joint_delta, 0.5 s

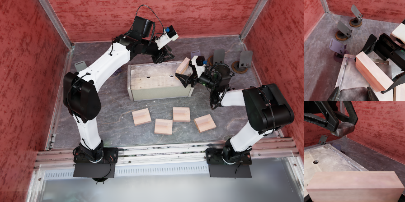R joints 14 96 34 59 -41 -2, 377 -100 182, 58 81 -7, 81 -58 1, 86. L joints -29 108 100 -33 34 27, 400 -34 262, 26 -80 -54, -95 -30 -2, 35. Camera -138 35 845, 46 2 -89, 1 -100 -1

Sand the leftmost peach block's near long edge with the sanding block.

R501501500489503500460 L465632670418607584465
